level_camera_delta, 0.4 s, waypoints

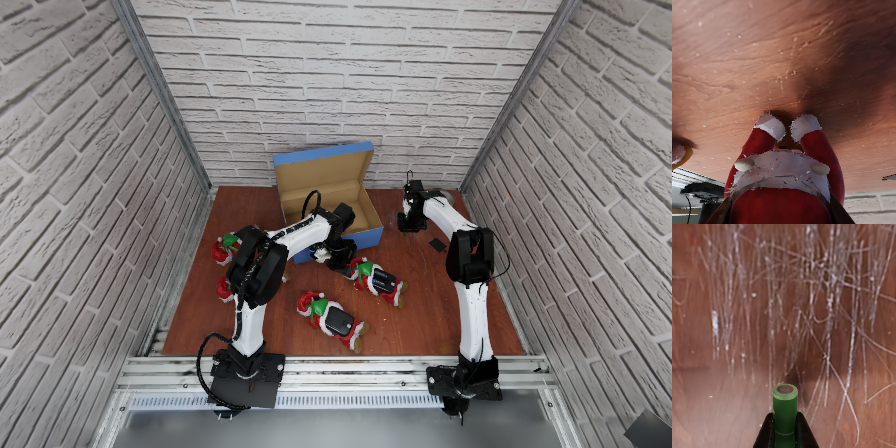R 312 850 632, 1 97 24, 100 -1 0, 13. L 81 794 427, 45 88 -15, 35 -1 94, 48. Camera 886, 3 79 61, 100 -4 0

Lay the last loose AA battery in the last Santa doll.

R499490501502500500496 L500500500500500500495
